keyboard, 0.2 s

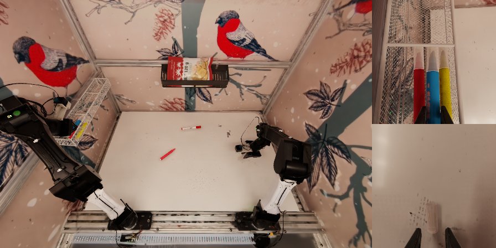R 366 833 441, -32 95 -1, -14 -4 99, 27. L -487 518 403, -1 81 59, 100 3 -2, 14. Camera 874, 1 77 64, 100 -1 0

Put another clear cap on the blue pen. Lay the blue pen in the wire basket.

L> f2 x14
